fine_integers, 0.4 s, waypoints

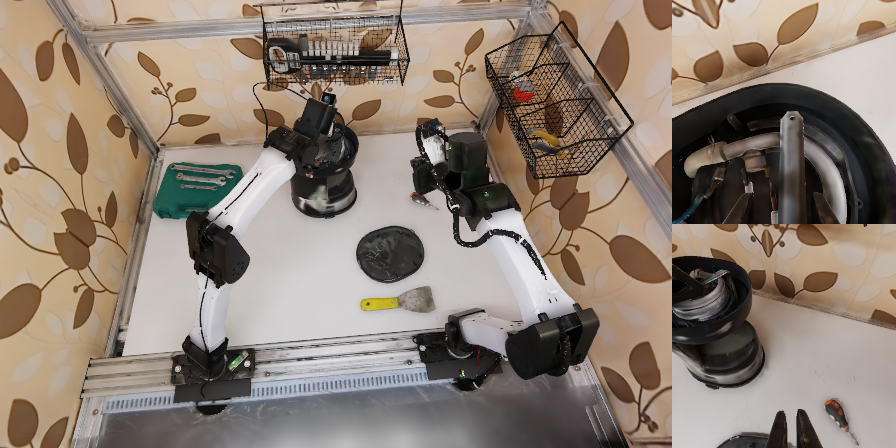R 349 -216 304, 81 31 -49, 35 -94 0, 6. L 475 -21 259, 69 -26 -67, -37 -93 -1, 32. Camera -190 -1 956, 52 -2 -86, -8 -100 -2
34889,-21584,30399,-25295,-4550,-14697,566,47499,-2055,25891,27024,-5216,11963,3205

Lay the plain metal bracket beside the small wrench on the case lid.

34887,-21573,30398,-25292,-4579,-14699,552,47352,-2170,25860,26925,-5280,11893,0
